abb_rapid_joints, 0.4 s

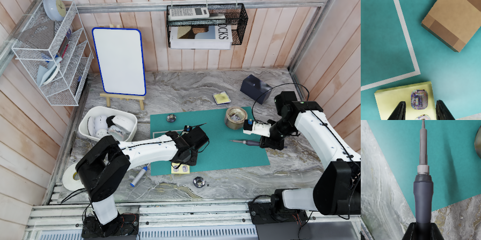R joints -3 76 58 -68 -12 -71, 228 -281 122, 9 22 -97, 93 -38 0, 15. L joints -56 103 65 -37 -11 -40, 231 16 38, 29 -10 -95, -26 -96 2, 34. Camera -141 43 871, 56 -2 -83, -7 -100 -2
T_ROB_R: MoveAbsJ [-3.3,75.7,58.3,-68.1,-12.2,-71.0], vmax, fine, tool0;
T_ROB_R: g_MoveTo 14.7;
T_ROB_L: MoveAbsJ [-55.8,103.3,64.7,-37.0,-11.2,-40.2], vmax, fine, tool0;
T_ROB_L: g_MoveTo 33.7;

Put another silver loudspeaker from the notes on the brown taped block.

T_ROB_R: g_MoveTo 0.2;
T_ROB_L: MoveAbsJ [-55.9,104.9,64.1,-36.3,-10.9,-39.6], vmax, fine, tool0;
T_ROB_L: g_MoveTo 34.9;
